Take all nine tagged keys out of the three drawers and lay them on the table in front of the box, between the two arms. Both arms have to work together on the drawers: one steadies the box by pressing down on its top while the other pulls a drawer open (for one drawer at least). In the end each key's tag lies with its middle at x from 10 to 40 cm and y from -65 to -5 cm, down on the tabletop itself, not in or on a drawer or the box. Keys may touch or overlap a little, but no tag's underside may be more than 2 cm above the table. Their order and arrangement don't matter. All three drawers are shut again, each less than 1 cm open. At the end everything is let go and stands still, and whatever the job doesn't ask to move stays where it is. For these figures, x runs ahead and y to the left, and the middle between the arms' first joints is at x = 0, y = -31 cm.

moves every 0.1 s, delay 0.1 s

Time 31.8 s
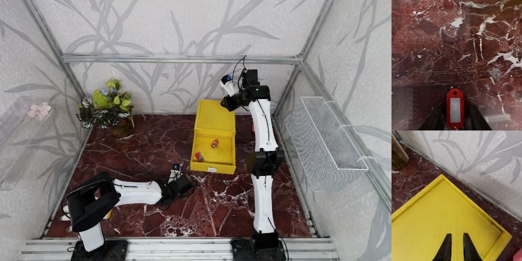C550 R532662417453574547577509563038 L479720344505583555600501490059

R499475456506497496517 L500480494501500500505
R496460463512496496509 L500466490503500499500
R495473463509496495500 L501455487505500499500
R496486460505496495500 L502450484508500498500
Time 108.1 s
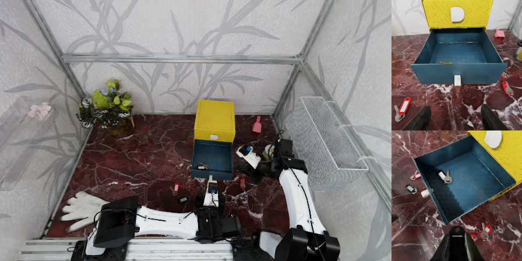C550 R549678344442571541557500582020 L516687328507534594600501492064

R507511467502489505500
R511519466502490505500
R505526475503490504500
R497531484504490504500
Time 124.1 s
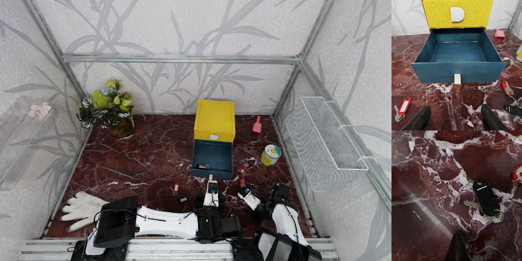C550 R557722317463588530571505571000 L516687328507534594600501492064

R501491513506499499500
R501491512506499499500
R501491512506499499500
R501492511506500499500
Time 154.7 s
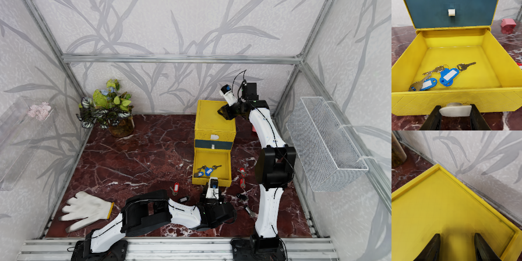C550 R532667420449564558575500566045 L521713345508531595600502491036

R504512498495502498500 L498499501
R504512497495502498500 L498499501
R503512497496502498500 L498499501
R503512497495502498500 L498499501
R503512497495502498500 L498499501
R504512497495502498500 L498499501
R504512498495502498500 L498499501
R504512497495502498500 L498499501
R503512497496502498500 L498499501
R503512497495502498500 L498498500501499500520
R503512497495502498500 L498497498501499500520
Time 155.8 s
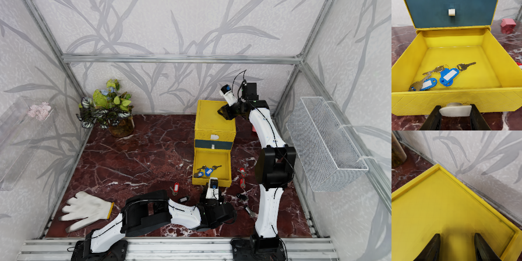C550 R532667420449564558575500566045 L520713345507530595600501492042

R504512497495502498500 L500487493495500500514
R504512498495502498500 L505479487487503500500
R504512497496502498500 L508472489480504500500
R503512498496502498500 L510468493476504500500
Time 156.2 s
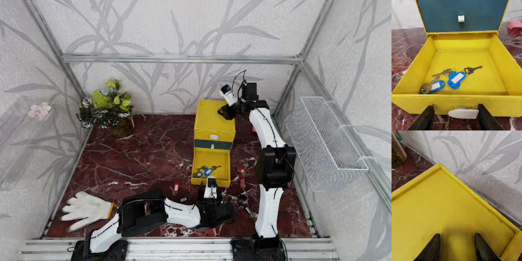C550 R532667420449564558575500566045 L517705344502533595600502497056

R503512498495502498500 L510480497471505501500
R503512498495502498500 L505496500468506505500
R504512498496502498500 L502509504466506507500
R504512498496502498500 L502513504465507507500
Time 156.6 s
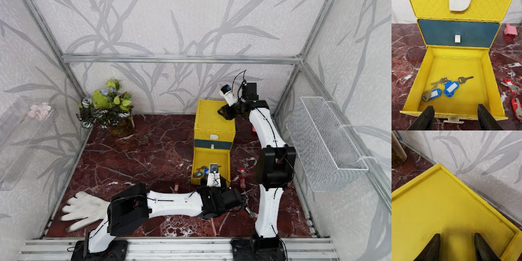C550 R532667420449564558575500566045 L519693348503550587600498498056

R504512498495502498500 L505514502466507506500
R503512498496502498500 L507519498468508505500
R503512498496502498500 L508528494471508506500
R503512498496502498500 L507536489476508507500
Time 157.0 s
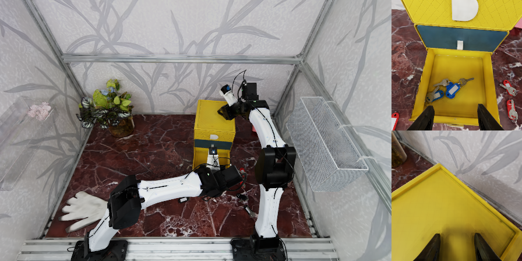C550 R532667420449564558575500566045 L519686354504566575600496499056

R504512498495502498500 L508536488478508507500
R504512498495502498500 L509531490479508505500
R504512498496502498500 L511525494480507503500
R503512498496502498500 L510522496480507503500
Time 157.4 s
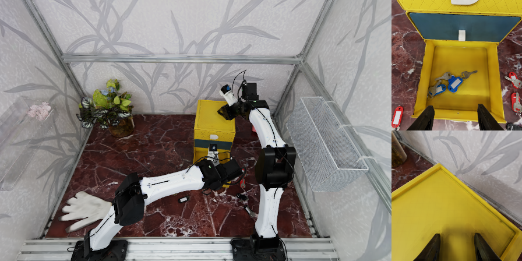C550 R532667420449564558575500566045 L518689355502575566600499498056

R503512498496502498500 L510523496480507503500
R503512498495502498500 L510526492482507504500
R504512498496502498500 L508528488485508504500
R504512498496502498500 L508528485487508504500
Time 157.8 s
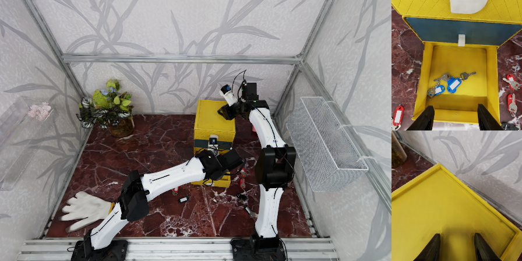C550 R532667420449564558575500566045 L519687357502579561600498499056

R504512498496502498500 L509527486489508503500
R503512498496502498500 L510526487489507502500
R503512498496502498500 L511526488490507502500
R503512498495502498500 L510524489491506502500
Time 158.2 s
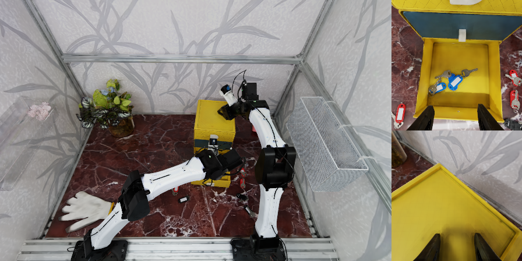C550 R532667420449564558575500566045 L519690356501582557600501497056

R504512498495502498500 L509517491493505500500
R504512498496502498500 L507505494496503498500
R504512498496502498500 L506497497498501497500
R503512498496502498500 L504495499
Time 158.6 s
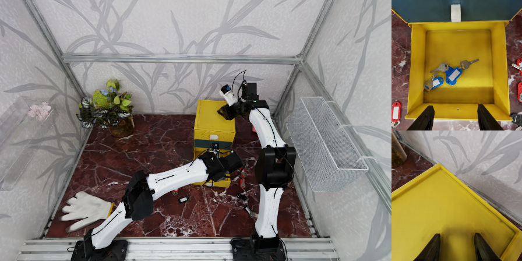C550 R532667420449564558575500566045 L520696354501586552600503493056

R503512498496502498500 L503495501
R503512498496502498500 L500498501
R504512498496502498500
R504512498496502498500
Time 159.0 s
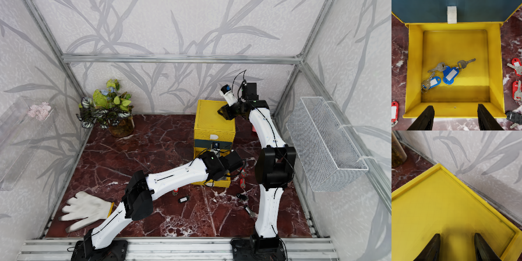C550 R532667420449564558575500566045 L521695354503586551600501493056

R503512498496502498500 L499502503499507501514
R503512498496502498500 L499505506497514503514
R503512498495502498500 L500508506495521504508
R504512498496502498500 L499503509495524503500
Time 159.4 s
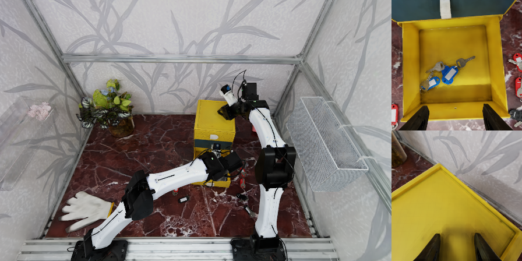C550 R532667420449564558575500566045 L521698354504587549599503485069

R504512498496502498500 L501500510495526502500
R504512498496502498500 L503496508495527501500
R503512498495502498500 L505493508496528500500
R503512498495502498500 L504494507495528501500
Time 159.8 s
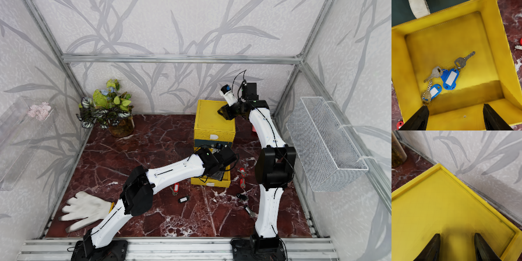C550 R532667420449564558575500566045 L520702357511591540592507460070

R503512498496502498500 L503496506495529501500
R504512498496502498500 L503497506495529501500
R504512498496502498500 L504500506495529502500
R504512498496502498500 L504503506494529502500
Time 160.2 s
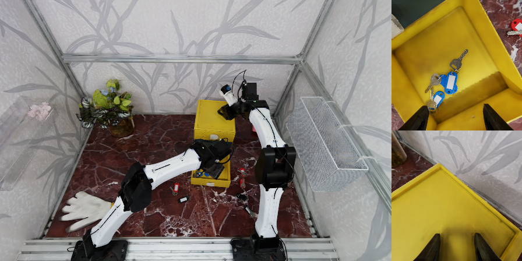C550 R532667420449564558575500566045 L520702359518593531578505438070

R503512498496502498500 L503512505493529504500
R503512498495502498500 L499520503492529506500
R503512498496502498500 L497526502491528507500
R504512498496502498500 L497527501491528507500
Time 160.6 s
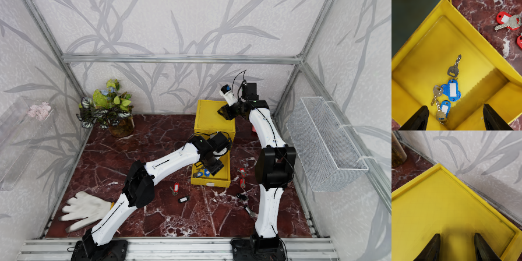C550 R532667420449564558575500566045 L521704363522595521560504420070

R504512498496502498500 L497526500493524505500
R503512498496502498500 L496525497494518504500
R503512498495502498500 L495523495494513503500
R503512498495502498500 L498521497495510502500
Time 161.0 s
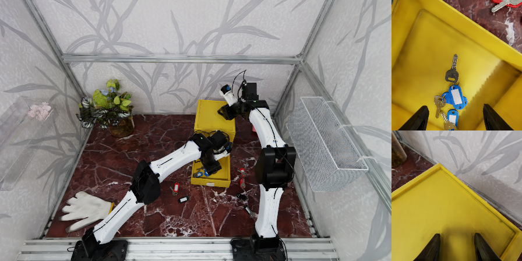C550 R532667420449564558575500566045 L521710364521597513544503410070

R504512498496502498500 L498520498496508502500
R504512498496502498500 L498518500496506501500
R504512498495502498500 L499514500497505500500
R503512498495502498500 L500513501497505500500
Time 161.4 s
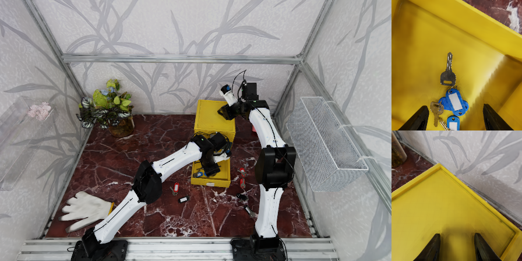C550 R532667420449564558575500566045 L520715363520598510538501408070

R503512498496502498500 L500513501497505500500
R503512498496502498500 L500511500497504500500
R504512498496502498500 L498509499497502500500
R504512498495502498500 L499505499
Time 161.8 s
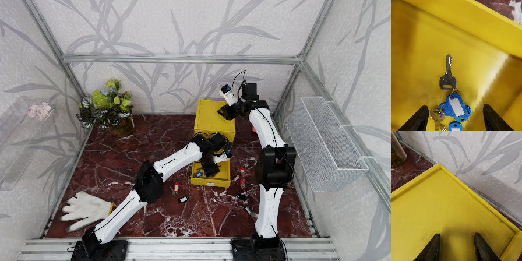C550 R532667420449564558575500566045 L521717364520598508535501406070

R503512498496502498500 L499504499
R503512498496502498500 L499505499
R503512498496502498500 L499505499
R504512498495502498500 L499505499
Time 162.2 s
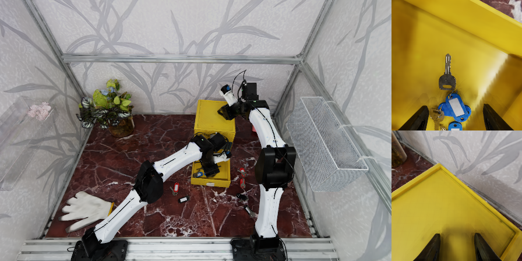C550 R532667420449564558575500566045 L521717364520598508535500406070

R504512498495502498500 L499504499
R504512498496502498500 L500503499
R503512498496502498500 L501502499
R503512498496502498500
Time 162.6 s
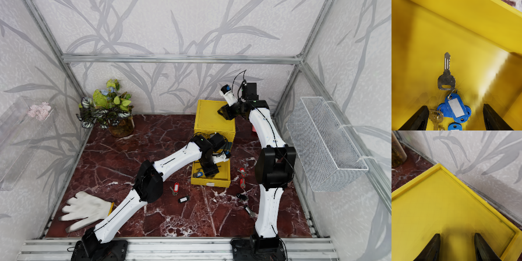C550 R532667420449564558575500566045 L520718364520598506535499406070

R503512498495502498500
R504512498496502498500
R504512498496502498500 L500506501500500500495
R504512498496502498500 L500510501500500500495
R503512498496502498500 L499513501500500500492
R503512498496502498500 L498511501500500500492
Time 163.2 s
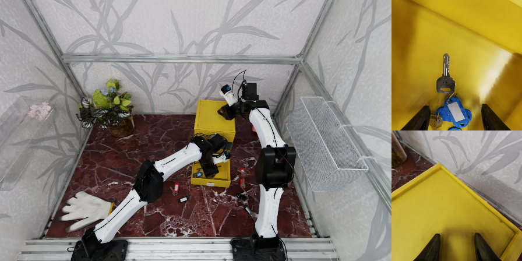C550 R532667420449564558575500566045 L520721363519598506535499406063

R503512498496502498500 L499505502501500499492
R504512498496502498500 L499505499500501500492
R504512498495502498500 L499506496499501501492
R504512498496502498500 L499506495499501501492
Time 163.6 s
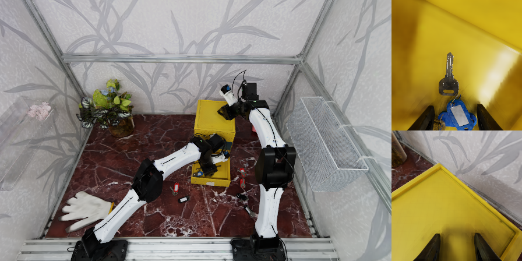C550 R532667420449564558575500566045 L520721366521597508535500406051

R503512498496502498500 L498506495499501501492
R503512498495502498500 L498507494499501501492
R503512498496502498500 L497507494498500502492
R504512498496502498500 L496507494498500502492
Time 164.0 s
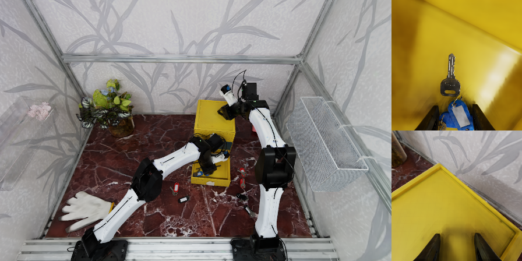C550 R532667420449564558575500566045 L520721366523597508535500406040

R503512498496502498500 L496507495498500503492
R503512498495502498500 L496507494498500503492
R503512498496502498500 L496507494498500503492
R504512498496502498500 L497507495498500503492
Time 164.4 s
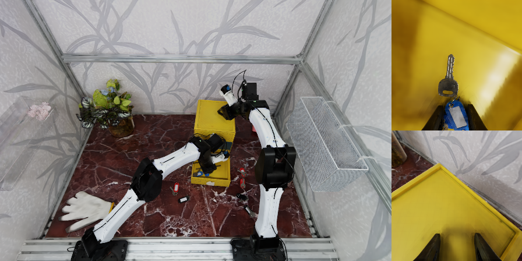C550 R532667420449564558575500566045 L520721366523597508535500406029

R504512498495502498500 L497505495498500502492
R504512498495502498500 L497504496498500502492
R503512498496502498500 L499491496499499502492
R503512498496502498500 L501479496499498502495
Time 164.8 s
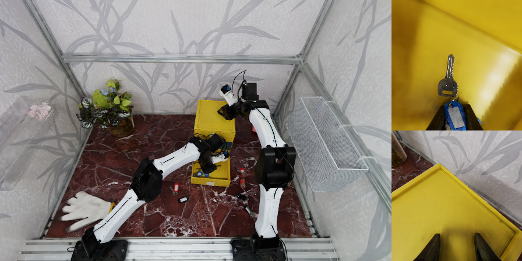C550 R532667420449564558575500566045 L520721366523597508535500406025

R503512498496502498500 L502461494501491500495
R504512498496502498500 L502445495504484497506
R504512498495502498500 L500440498508478495500
R504512498495502498500 L501432504512474492500
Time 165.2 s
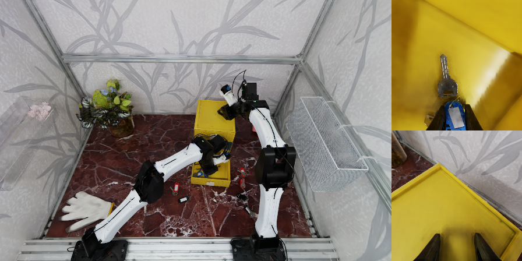C550 R532667420449564558575500566045 L519719361517598505543498410024

R503512498496502498500 L503430510515472489500
R503512498496502498500 L507433516517471486500
R503512498496502498500 L508440518518471486500
R504512498495502498500 L508443518518471486500
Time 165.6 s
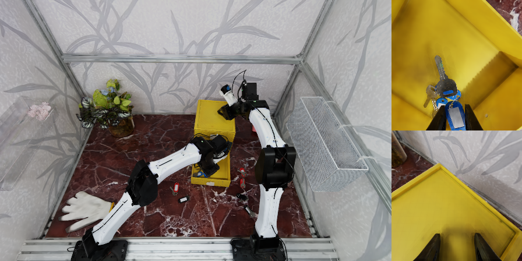C550 R532667420449564558575500566045 L518709359516597515560503420024

R504512498495502498500 L508450517515478488500
R504512498495502498500 L507454517513485489500
R503512498496502498500 L505458517511490490500
R503512498496502498500 L505459515510493491500
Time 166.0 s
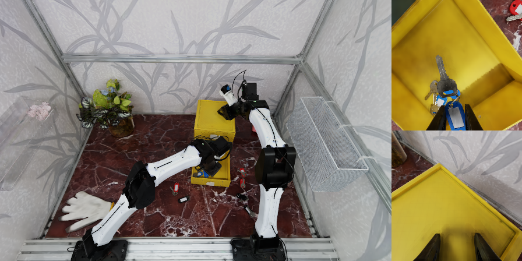C550 R532667420449564558575500566045 L519706360516596525573506432024

R503512498496502498500 L504460514509495491500
R504512498496502498500 L504460514509496492500
R504512498496502498500 L505463512508497492500
R504512498496502498500 L505472508506498494500
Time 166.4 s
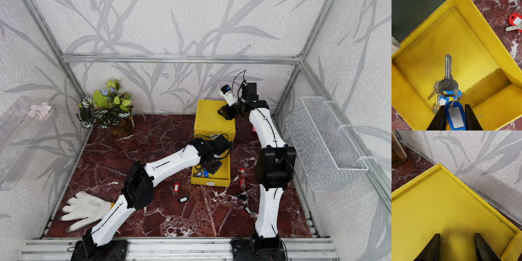C550 R532667420449564558575500566045 L520700362519594530575506435024

R503512498495502498500 L504484505504499496500
R503512498496502498500 L503494503
R503512498496502498500
R504512498496502498500
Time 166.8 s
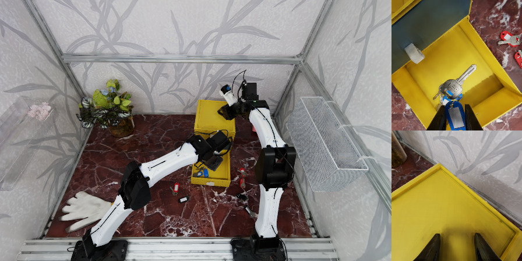C550 R532667420449564558575500566045 L521695363522592534576506436024

R504512498496502498500
R504512498495502498500
R503512498496502498500
R503512498496502498500
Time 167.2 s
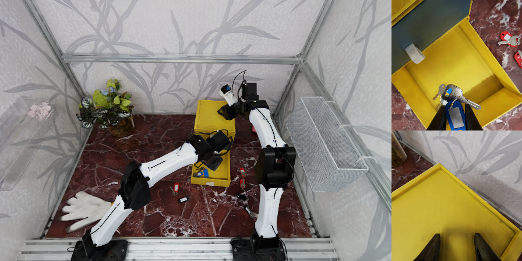C550 R532667420449564558575500566045 L521695363522591534576506436024

R503512498495502498500 L500502499
R503512498495502498500 L500502499
R504512498496502498500 L485502498498497501500
R504512498496502498500 L469502497497494501500
R504512498496502498500 L457502496495492501500
R503512498496502498500 L453497499496490500500
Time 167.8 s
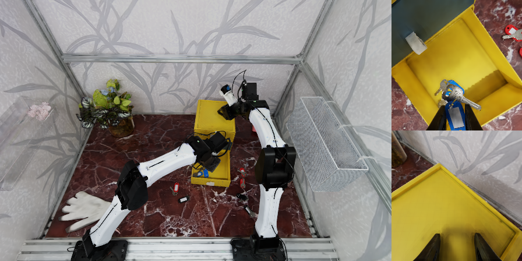C550 R532667420449564558575500566045 L513697361517593532578507438024

R503512498495502498500 L456494501497489498500
R503512498496502498500 L458497497496489498500
R504512498496502498500 L458501494495490498500
R504512498496502498500 L457503494494490499500
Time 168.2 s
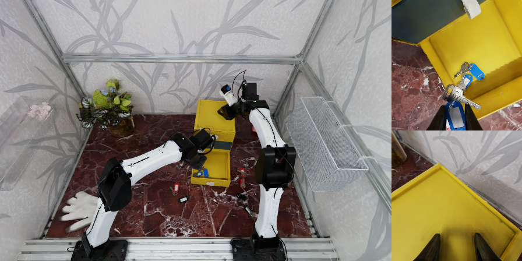C550 R532667420449564558575500566045 L501695362514594532584505446024

R504512498495502498500 L457503494494490499500
R503512498496502498500 L458510494493489499500
R503512498496502498500 L459518493493488499500
R503512498496502498500 L463523492493488500500
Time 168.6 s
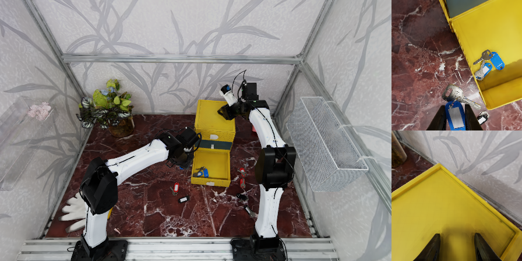C550 R532667420449564558575500566045 L485696362510595529590503457024

R504512498495502498500 L476533493493488500500
R504512498496502498500 L488538494493489499500
R504512498496502498500 L495541495494490498500
R503512498496502498500 L497537495494492499500
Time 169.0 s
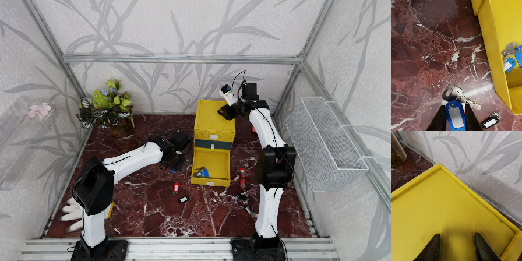C550 R532667420449564558575500566045 L479703361508596526594501467024

R503512498495502498500 L496539496494493500500
R503512498496502498500 L496539495494494501500
R504512498496502498500 L495539494494495502500
R504512498496502498500 L495536493494496502500
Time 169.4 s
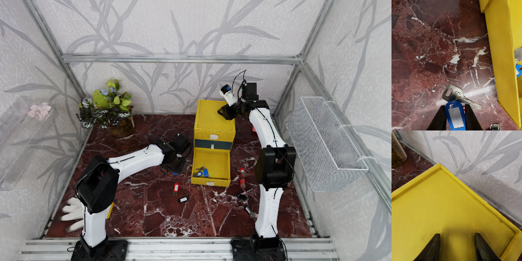C550 R532667420449564558575500566045 L479709361508596526596500472024

R504512498496502498500 L494532493494496502500
R503512498496502498500 L494527493494497502500
R503512498496502498500 L494527492494498502500
R503512498496502498500 L493528492494499503500
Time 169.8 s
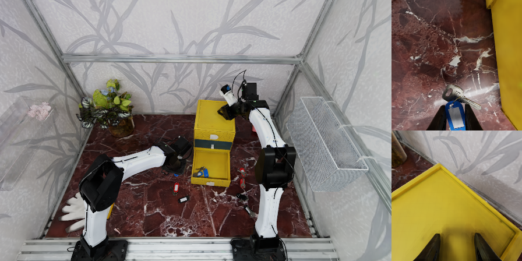C550 R532667420449564558575500566045 L480713362508596526597499474024

R504512498496502498500 L492529491494499503500
R504512498495502498500 L492530491494499503500
R504512498495502498500 L491528490494499503500
R503512498496502498500 L492525491494499503500
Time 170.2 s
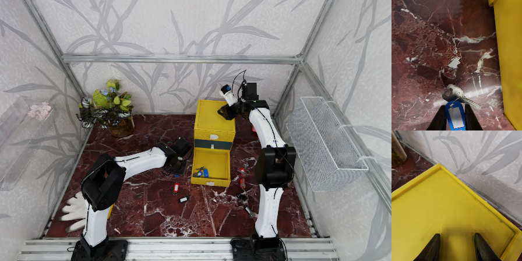C550 R532667420449564558575500566045 L480715362508596526597499474024

R503512498496502498500 L492522491494499503500
R503512498496502498500 L492521491494499503500
R503512498495502498500 L492520491494499503500
R504512498496502498500 L492520491494499503500
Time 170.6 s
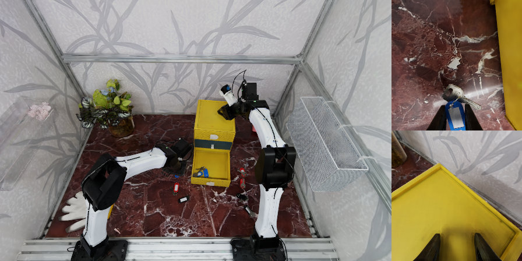C550 R532667420449564558575500566045 L480716362508596525597499474024

R504512498496502498500 L492518491495499503500
R504512498496502498500 L494512493496499502500
R503512498495502498500 L498504497
R503512498496502498500
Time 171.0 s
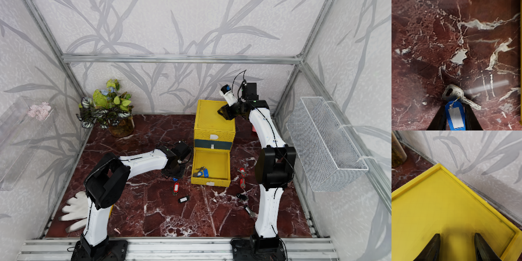C550 R532667420449564558575500566045 L478721359505598521597500475024

R503512498496502498500
R504512498496502498500
R504512498496502498500
R503512498496502498500
R503512498496502498500 L500497500500500500525
R503512498495502498500 L500495500500500500525
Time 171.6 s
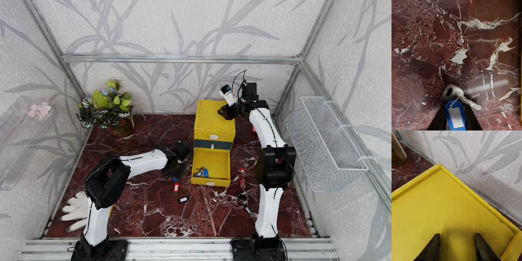C550 R532667420449564558575500566045 L478721359505598521597500475033

R504512498495502498500 L500473501502500500515
R504512498496502498500 L501452502503499499500
R504512498496502498500 L504432503508497498500
R503512498495502498500 L507419502512496497500
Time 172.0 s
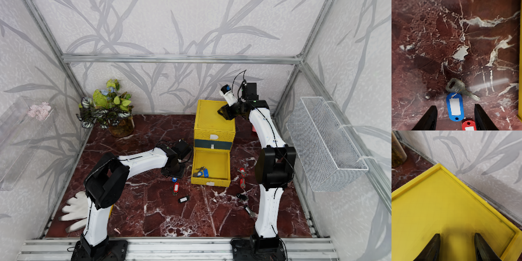C550 R532667420449564558575500566045 L478715360504598520597501476048

R503512498496502498500 L517431498514495497500
R503512498496502498500 L528450493513495498500
R504512498496502498500 L530470491511495500500
R504512498495502498500 L533482492510494501500
